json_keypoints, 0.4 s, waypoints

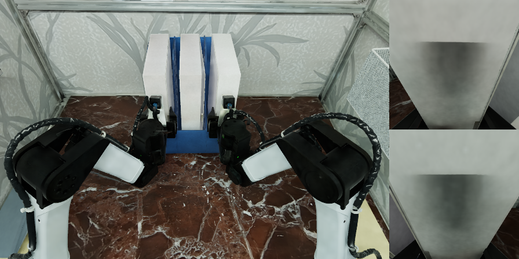R 470 -98 168, 100 2 -3, 2 -100 2, 62. L 468 102 170, 100 1 -1, 1 -100 -2, 63. Camera -117 -1 707, 68 -1 -73, 0 -100 1
{"right": {"points": [350.5, -100.6, 171.1, 469.5, -56.8, 167.1, 471.3, -139.2, 168.6]}, "left": {"points": [347.9, 101.3, 171.1, 468.2, 61.2, 168.9, 467.5, 143.7, 170.2]}}

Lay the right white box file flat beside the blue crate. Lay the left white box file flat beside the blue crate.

{"right": {"points": [349.5, -99.7, 189.8, 469.0, -76.6, 187.3, 469.9, -117.7, 188.1]}, "left": {"points": [347.6, 101.0, 189.6, 467.8, 81.2, 188.1, 467.4, 123.1, 188.8]}}
